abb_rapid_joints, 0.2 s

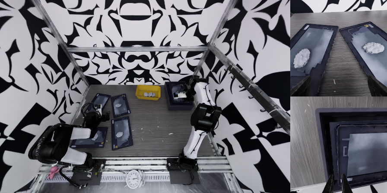R joints -13 120 115 -75 -8 -102, 435 -386 138, 16 10 -98, 99 -2 16, 15. L joints -2 90 19 45 0 1, 374 295 52, 88 -3 -47, -4 -100 -2, 94. Camera -49 -55 801, 62 -1 -78, -1 -100 1
T_ROB_R: MoveAbsJ [-13.3,120.4,115.0,-75.4,-7.5,-101.9], vmax, fine, tool0;
T_ROB_R: g_MoveTo 15.1;
T_ROB_L: MoveAbsJ [-2.1,90.1,19.1,45.0,0.1,1.3], vmax, fine, tool0;
T_ROB_L: g_MoveTo 94.4;

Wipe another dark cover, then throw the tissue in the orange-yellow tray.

T_ROB_R: MoveAbsJ [-10.4,116.0,111.2,-75.8,-8.2,-93.0], vmax, fine, tool0;
T_ROB_R: g_MoveTo 15.8;
T_ROB_L: MoveAbsJ [-3.9,89.1,22.4,38.2,-1.9,0.1], vmax, fine, tool0;
T_ROB_L: g_MoveTo 86.1;
